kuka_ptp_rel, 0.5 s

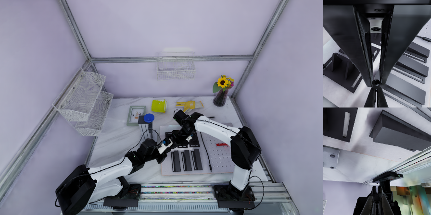R joints 42 107 83 -57 -37 105, 215 23 131, -31 53 -79, -87 -50 1, 8. L joints -45 64 20 11 13 8, 201 47 115, 42 -75 -52, -87 -49 1, 3. Camera -117 64 879, 65 3 -76, 2 -100 -3

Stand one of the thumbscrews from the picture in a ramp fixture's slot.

R: PTP_REL {A1 0.16, A2 0.24, A3 0.10, A4 0.00, A5 0.34, A6 0.14}
R: GRIP(0.0)
L: PTP_REL {A1 -0.36, A2 -0.09, A3 0.20, A4 -0.30, A5 -0.50, A6 -0.34}
L: GRIP(15.1)
